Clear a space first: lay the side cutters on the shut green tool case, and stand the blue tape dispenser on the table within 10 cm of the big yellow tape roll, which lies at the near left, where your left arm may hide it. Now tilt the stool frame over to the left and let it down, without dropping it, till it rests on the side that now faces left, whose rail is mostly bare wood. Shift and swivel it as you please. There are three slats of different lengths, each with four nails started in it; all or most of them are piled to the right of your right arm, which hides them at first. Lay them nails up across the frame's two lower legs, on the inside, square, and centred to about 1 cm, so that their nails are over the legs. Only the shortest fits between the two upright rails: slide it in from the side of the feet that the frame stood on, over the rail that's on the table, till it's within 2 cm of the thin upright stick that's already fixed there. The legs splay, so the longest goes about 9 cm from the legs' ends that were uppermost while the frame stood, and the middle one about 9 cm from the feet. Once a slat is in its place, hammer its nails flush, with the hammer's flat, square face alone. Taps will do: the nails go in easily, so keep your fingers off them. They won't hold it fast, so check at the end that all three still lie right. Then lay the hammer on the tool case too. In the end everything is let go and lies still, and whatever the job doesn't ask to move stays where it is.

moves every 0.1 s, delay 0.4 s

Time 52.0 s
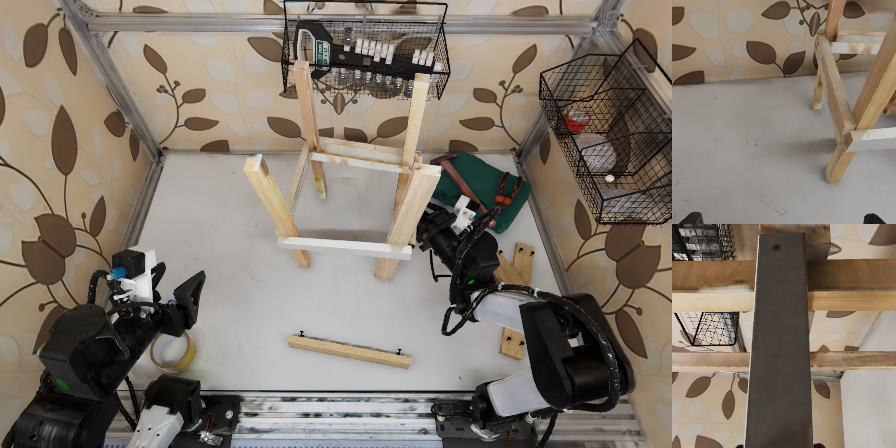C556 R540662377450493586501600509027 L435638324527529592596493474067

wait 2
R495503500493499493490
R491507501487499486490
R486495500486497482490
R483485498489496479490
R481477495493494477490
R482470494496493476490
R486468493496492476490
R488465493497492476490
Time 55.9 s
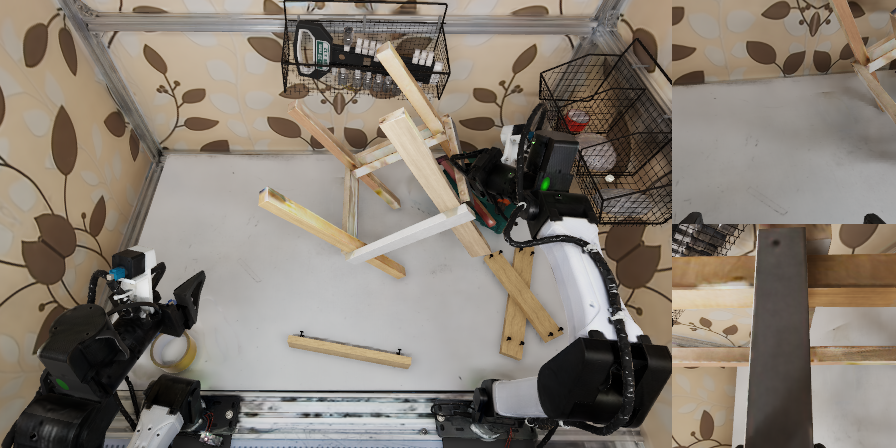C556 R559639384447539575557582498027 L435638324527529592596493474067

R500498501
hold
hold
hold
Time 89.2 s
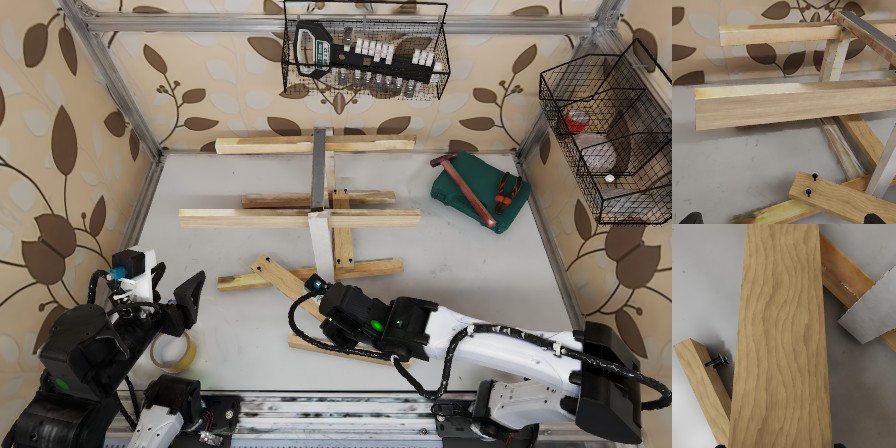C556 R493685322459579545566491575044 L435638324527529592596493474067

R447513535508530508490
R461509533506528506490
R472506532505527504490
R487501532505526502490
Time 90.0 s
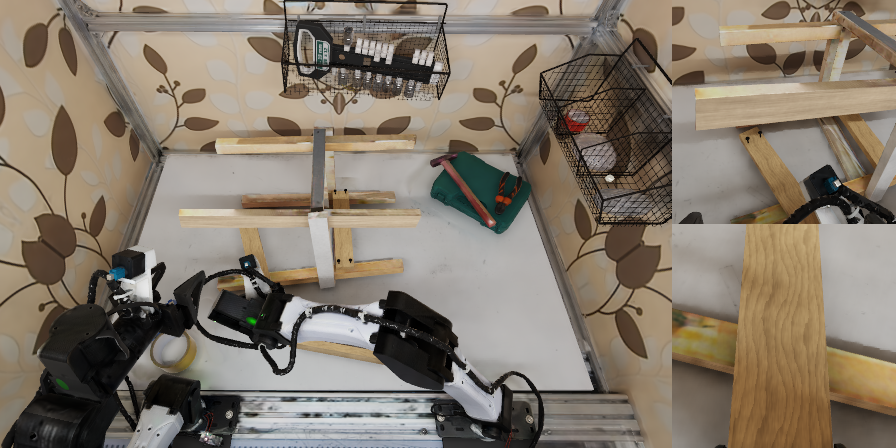C556 R455702342484571569596494529044 L435638324527529592596493474067

R510493541507511498490
R511490536507508497490
R509489535507507498490
R510490532507506498490
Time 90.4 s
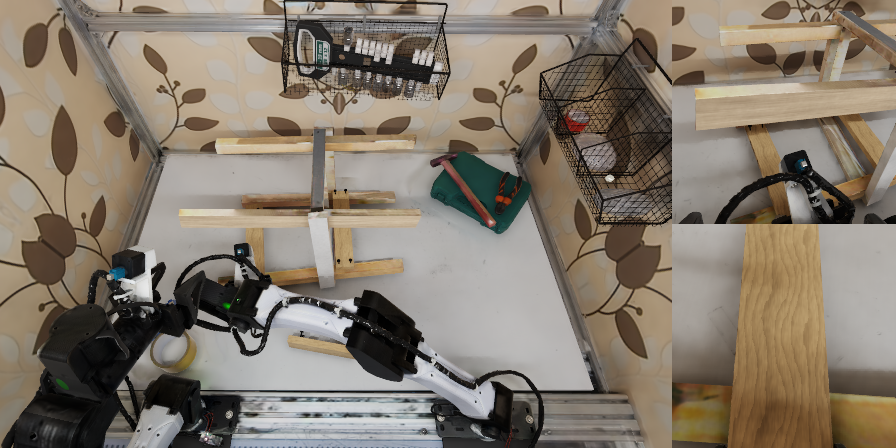C556 R450705351494571570599497511044 L435638324527529592596493474067

R511492523507505497490
R508492511506503496490
R504492506506502496490
R503492504506501496490
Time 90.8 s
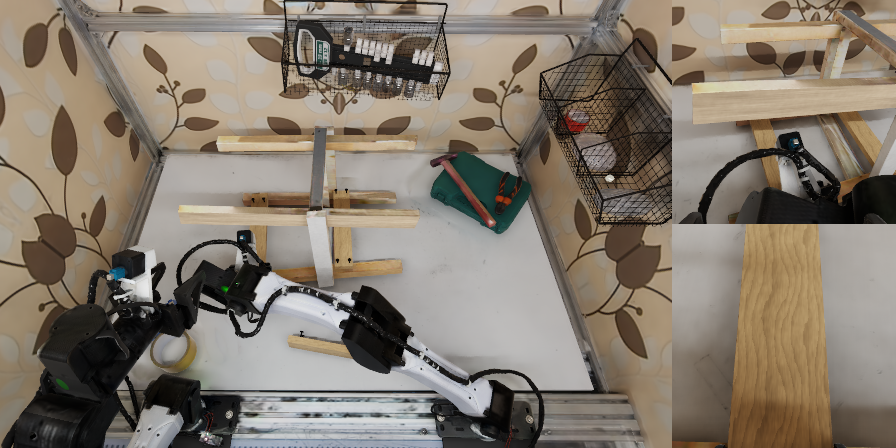C556 R450705358496570571600499506044 L435638324527529592596493474067

R502491504506501496490
R502491504506501497490
R501492503505501498490
R501495502504501499490
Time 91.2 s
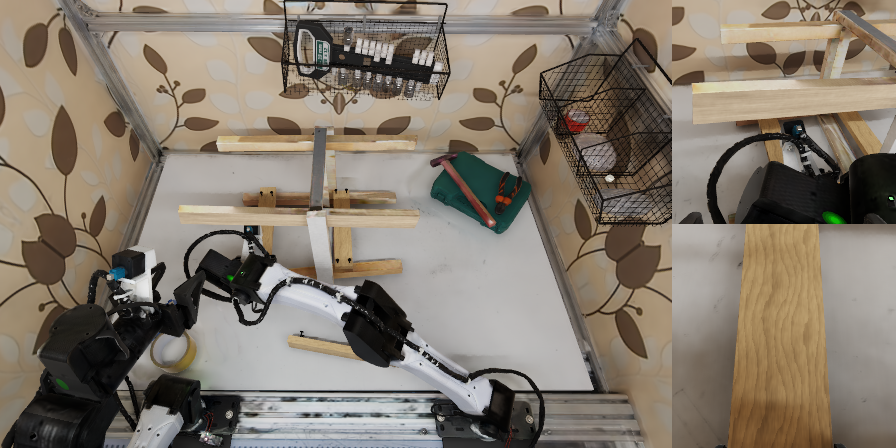C556 R453705364499570571600499502044 L435638324527529592596493474067

R500497501
hold
hold
hold
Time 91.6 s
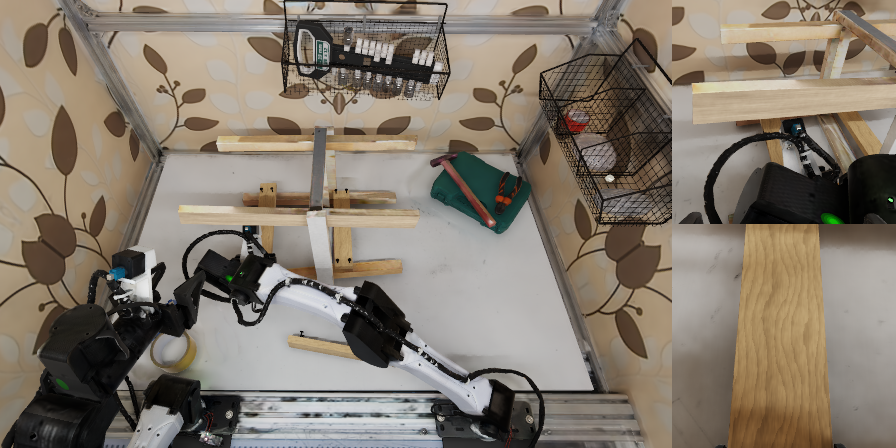C556 R453703364501567574600496502044 L435638324527529592596493474067

hold
hold
hold
hold
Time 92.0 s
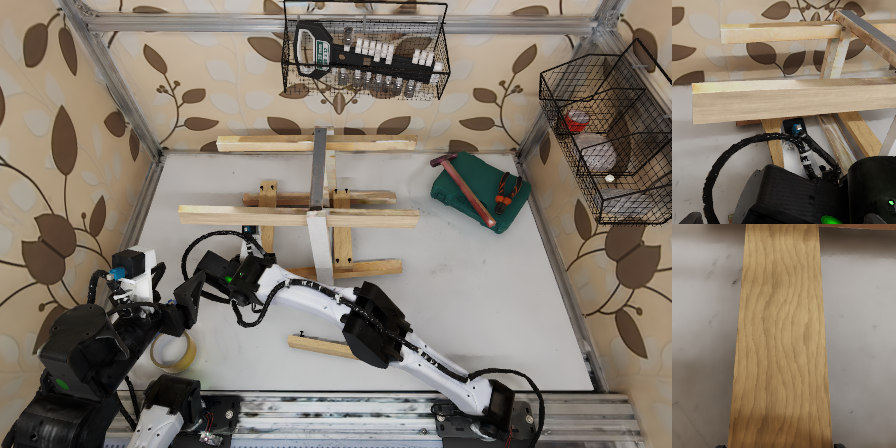C556 R454703365502566575600495501044 L435638324527529592596493474067

hold
hold
hold
R500504502496501499490
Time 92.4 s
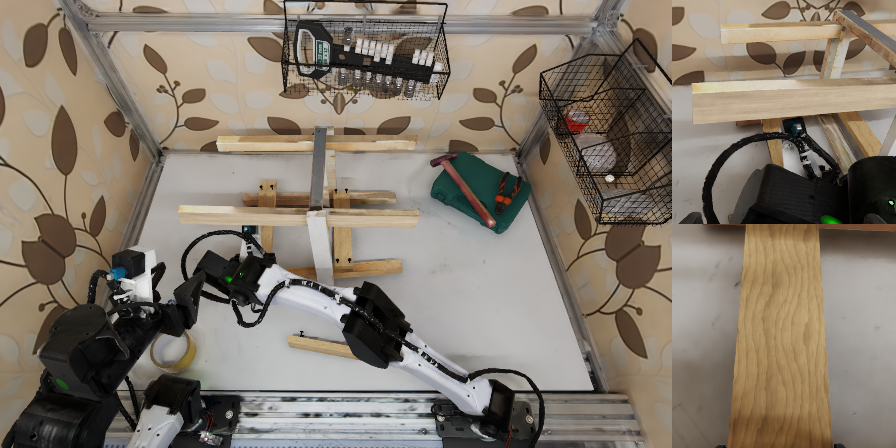C556 R453703365502566575600496501044 L435638324527529592596493474067

R500508504493501498490
R499509505493501499490
R504514502493501498490
R508515498493501497490
R507511499494501498490
R505507501495501500490
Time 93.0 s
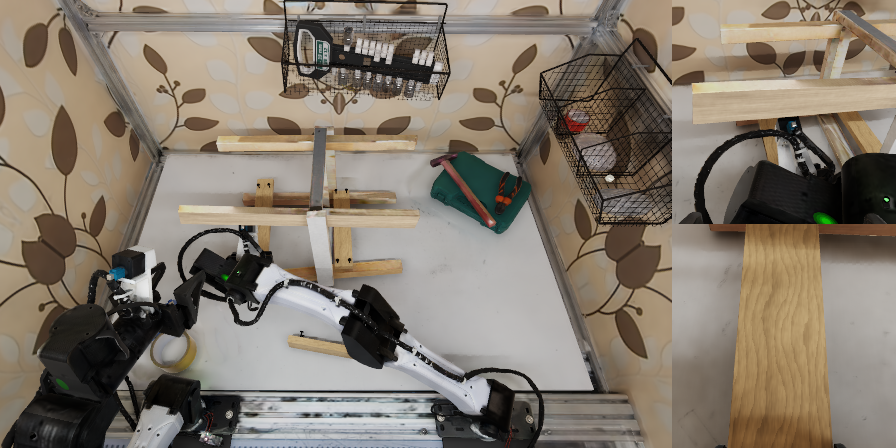C556 R451702366501566576600497501044 L435638324527529592596493474067

R504504502496501501490
R503503502496501501490
R503504502496501501490
R503504502497501501490
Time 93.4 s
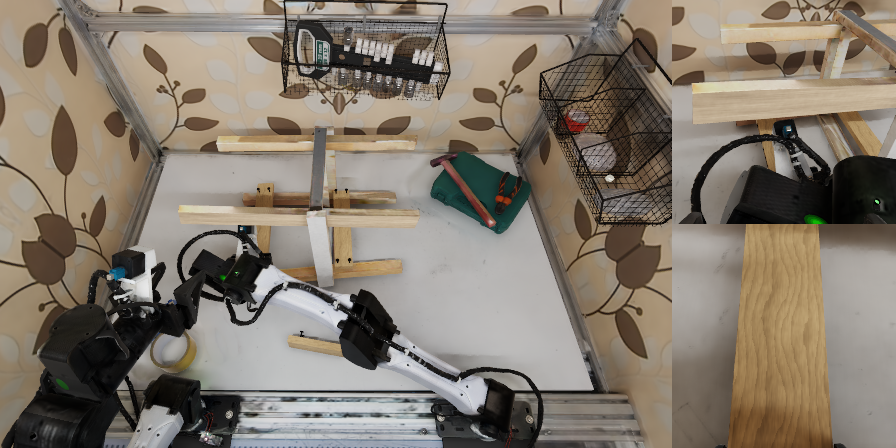C556 R451705365503568574600494502044 L435638324527529592596493474067

R504504501
R502504499
R500502499
R500502498
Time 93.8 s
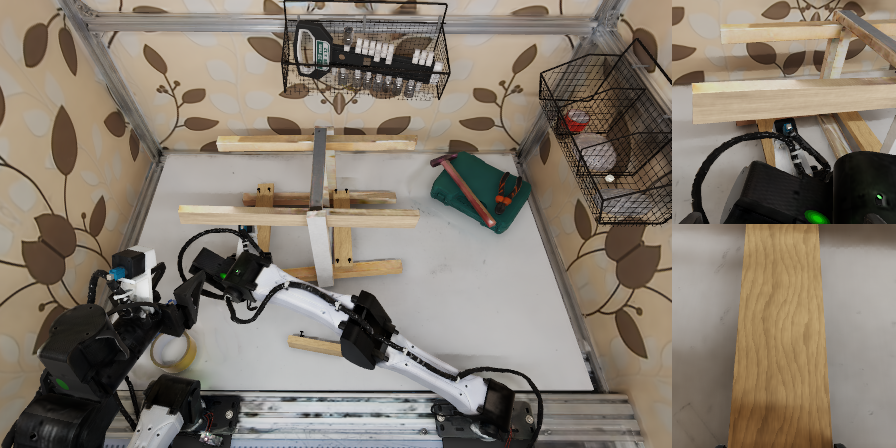C556 R451705366502569572600496501044 L435638324527529592596493474067

hold
hold
R500499498
R500499498
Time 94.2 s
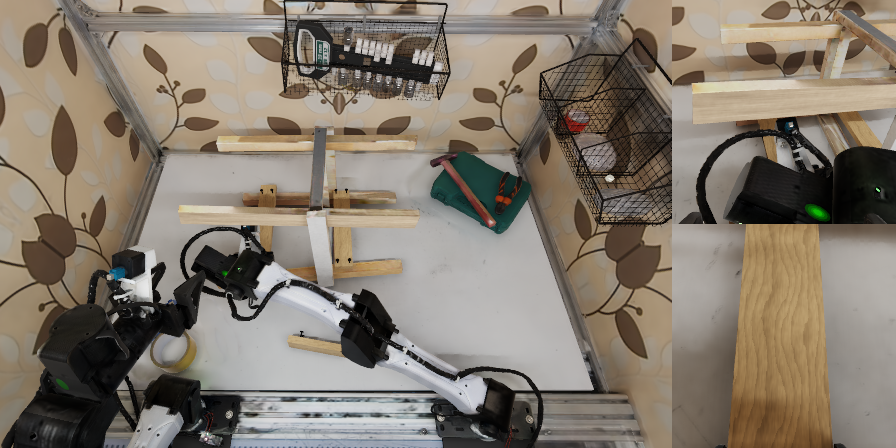C556 R452705366503570571600496500044 L435638324527529592596493474067

R500499498
R500499498
R501499499499500499532
R501499499499500499532
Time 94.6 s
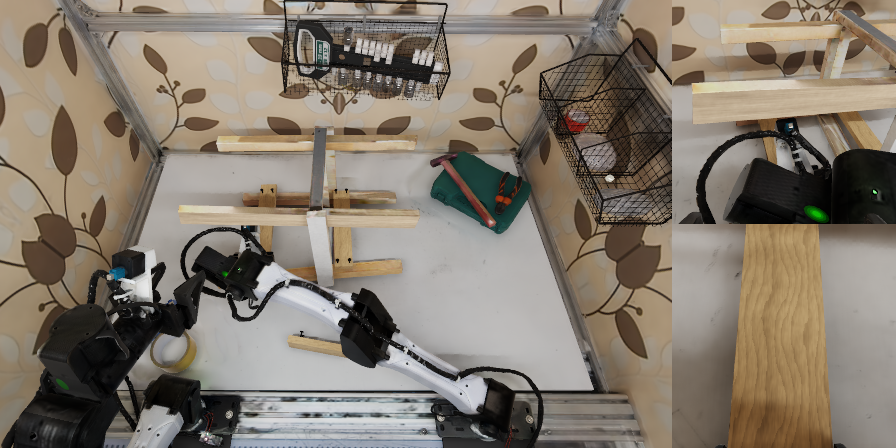C556 R452706366503570572600496500044 L435638324527529592596493474067

R500500499500500500528
R499506500
R501512500
R501511500
